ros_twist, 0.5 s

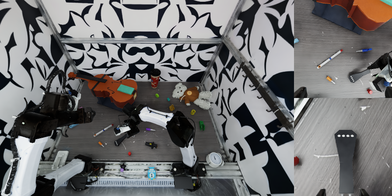R 193 81 84, -25 43 -87, 86 51 0, 35. L 189 259 340, 60 -14 -79, 0 -98 18, 89. Camera -137 -39 897, 61 -1 -79, 0 -100 1

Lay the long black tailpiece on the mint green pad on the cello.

right_twist: {linear: {x: -0.003, y: 0.003, z: -0.010}, angular: {x: 0.00, y: 0.00, z: 0.00}}
right_gripper: {position: 0.034}
left_twist: {linear: {x: 0.000, y: 0.000, z: 0.000}, angular: {x: 0.00, y: 0.00, z: 0.00}}
left_gripper: {position: 0.089}
